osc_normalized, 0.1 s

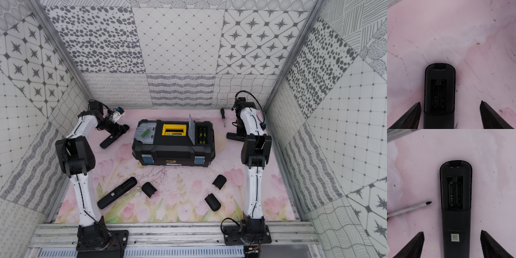R 508 -390 59, 6 -33 -94, -96 23 -14, 69. L 557 343 55, 39 -30 -87, -59 -81 1, 70. Camera -86 -51 896, 60 -4 -80, -3 -100 2

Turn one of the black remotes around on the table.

[-0.008, 0.002, -0.045, 0.001, 0.009, 0.000, -0.53, -0.021, 0.049, 0.030, 0.032, 0.037, -0.004, -0.52]
